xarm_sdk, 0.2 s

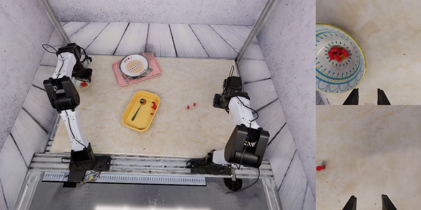R 316 -364 122, 41 -7 -91, -17 -99 0, 29. L 458 395 99, 9 -1 -100, -15 -99 0, 21. Camera -165 -37 951, 48 1 -87, 3 -100 1
right.set_servo_cartesian([315.7, -364.4, 121.6, 180.0, -24.5, -9.9])
right.set_gripper_position(289)
left.set_servo_cartesian([457.9, 395.2, 98.8, -179.9, -5.2, -8.6])
left.set_gripper_position(208)

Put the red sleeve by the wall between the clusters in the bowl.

right.set_servo_cartesian([315.8, -364.2, 121.8, 180.0, -24.6, -9.9])
right.set_gripper_position(292)
left.set_servo_cartesian([427.8, 308.9, 108.1, -182.2, -7.7, -32.9])
left.set_gripper_position(212)
